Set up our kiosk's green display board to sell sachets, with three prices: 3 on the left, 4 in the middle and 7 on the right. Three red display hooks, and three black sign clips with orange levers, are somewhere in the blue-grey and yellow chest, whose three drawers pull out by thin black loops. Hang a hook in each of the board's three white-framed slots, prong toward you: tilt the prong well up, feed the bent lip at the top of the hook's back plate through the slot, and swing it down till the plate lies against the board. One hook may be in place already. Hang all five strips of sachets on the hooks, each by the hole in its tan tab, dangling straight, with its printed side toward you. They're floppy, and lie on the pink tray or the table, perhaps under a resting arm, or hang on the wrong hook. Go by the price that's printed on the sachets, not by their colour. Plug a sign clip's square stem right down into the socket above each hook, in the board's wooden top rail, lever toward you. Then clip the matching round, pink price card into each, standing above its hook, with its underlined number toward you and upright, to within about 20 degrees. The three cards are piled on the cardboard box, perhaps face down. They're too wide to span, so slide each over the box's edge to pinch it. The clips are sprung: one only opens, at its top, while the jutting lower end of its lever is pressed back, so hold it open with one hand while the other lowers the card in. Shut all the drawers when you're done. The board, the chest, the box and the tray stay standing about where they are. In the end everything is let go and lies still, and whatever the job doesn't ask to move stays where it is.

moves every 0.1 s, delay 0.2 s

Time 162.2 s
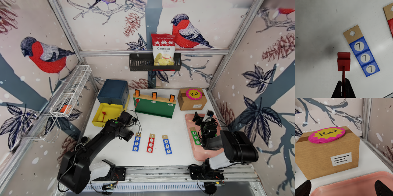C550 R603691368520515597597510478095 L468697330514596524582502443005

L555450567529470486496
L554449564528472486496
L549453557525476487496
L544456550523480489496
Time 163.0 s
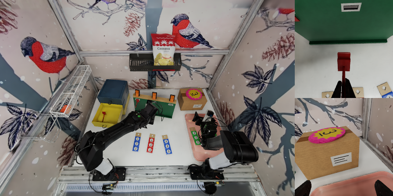C550 R603691368520515597597510478095 L501679356514576563597501477005

L505484512507497497496
L503484511506498497496
L503485511506498497496
L503485510506498497496
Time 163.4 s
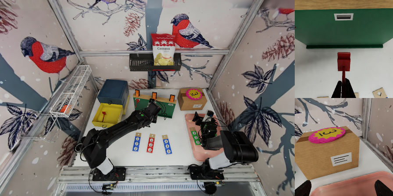C550 R603691368520515597597510478095 L504678358514575565598501478005

L503486510505498498496
L503489507504499498496
L501494505
hold
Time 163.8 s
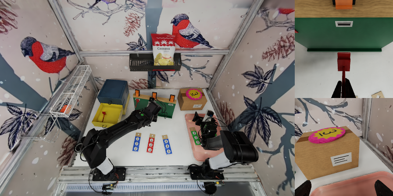C550 R603691368520515597597510478095 L505675360514572568598500479005

L499502500
L500503498
L500503498
L499503499
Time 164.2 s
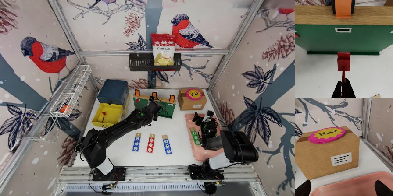C550 R603691368520515597597510478095 L506674361515571569598499480005

L499503499
L499503499
L500503498
L499503499
L499503499
L499503499
L500503499
L500503498
L500502499
L499502499
L499502499
L497508502492502504496
L495513505484503506496
L498507516484502505496
L501496524489501502496
L504489523495500499496
L506488522499500498496
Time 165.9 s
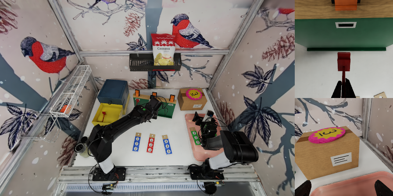C550 R603691368520515597597510478095 L505678365511579560598502479005

L505490520
L505492519501500498496
L503492513
L502492508
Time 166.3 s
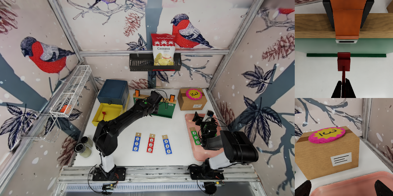C550 R603691368520515597597510478095 L507677372511580559598502480005

L502491504
L502490504501500497496
L502491504
L502491504
L501492504
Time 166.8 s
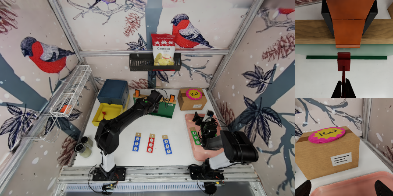C550 R603691368520515597597510478095 L507677373511580558598502480005

L500496502
hold
hold
hold
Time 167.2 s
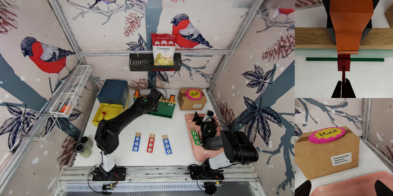C550 R603691368520515597597510478095 L507675374513580559598500480005

L501500500
L501500501
L501500502
L502500503
L502499504
L502498504
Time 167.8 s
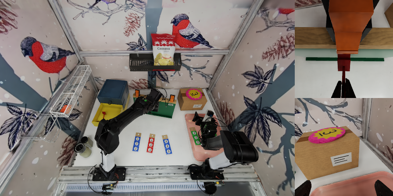C550 R603691368520515597597510478095 L507675375513580559598500480005

L501496503
L501494503
L501493504
L501493504
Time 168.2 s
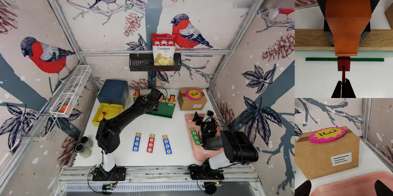C550 R603691368520515597597510478095 L508675375512580558598500480005

L501495506
L501497507
L501498508
L502498508
